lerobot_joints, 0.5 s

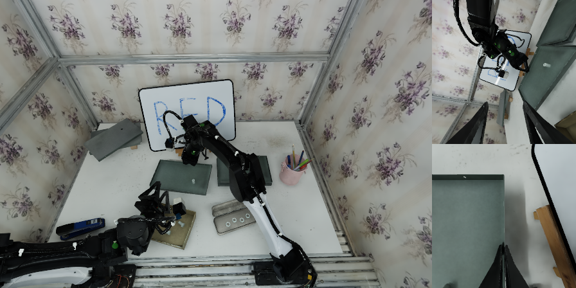R joints 33 145 136 -64 -18 -42, 426 53 79, 7 43 -90, 98 -19 -1, 2. L joints -72 55 17 31 -57 62, 218 105 207, 97 -22 -6, -14 -33 -93, 50. Camera -146 -66 863, 65 -2 -76, -2 -100 0
{"right_j1.pos": 33.0, "right_j2.pos": 145.2, "right_j3.pos": 136.2, "right_j4.pos": -64.2, "right_j5.pos": -18.2, "right_j6.pos": -41.7, "right_grip.pos": 2, "left_j1.pos": -71.7, "left_j2.pos": 54.7, "left_j3.pos": 16.6, "left_j4.pos": 30.6, "left_j5.pos": -57.3, "left_j6.pos": 62.2, "left_grip.pos": 55}

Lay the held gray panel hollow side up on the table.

{"right_j1.pos": 34.1, "right_j2.pos": 148.1, "right_j3.pos": 133.9, "right_j4.pos": -58.5, "right_j5.pos": -18.3, "right_j6.pos": -41.0, "right_grip.pos": 0, "left_j1.pos": -67.6, "left_j2.pos": 55.4, "left_j3.pos": 16.3, "left_j4.pos": 37.1, "left_j5.pos": -58.4, "left_j6.pos": 48.2, "left_grip.pos": 55}
